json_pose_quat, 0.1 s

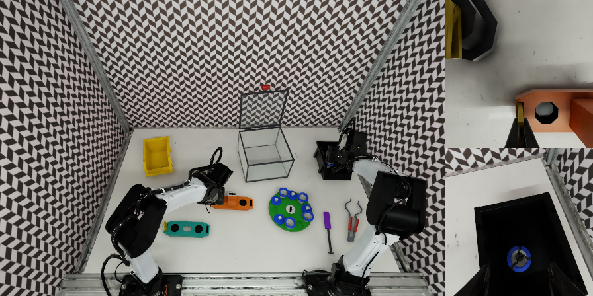R 476 -419 109, 68 -16 -72, -23 -97 0, 59. L 306 111 52, 35 -1 -94, -6 -100 -1, 4. Camera -117 62 886, 63 1 -77, 0 -100 -1
{"right": {"position": [0.476, -0.419, 0.109], "rotation": [0.043, 0.921, -0.108, 0.372], "gripper": 0.059}, "left": {"position": [0.306, 0.111, 0.052], "rotation": [0.001, -0.984, 0.028, -0.177], "gripper": 0.004}}

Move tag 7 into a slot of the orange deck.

{"right": {"position": [0.477, -0.420, 0.109], "rotation": [0.043, 0.921, -0.108, 0.373], "gripper": 0.060}, "left": {"position": [0.307, 0.110, 0.051], "rotation": [-0.002, -0.983, 0.030, -0.182], "gripper": 0.000}}
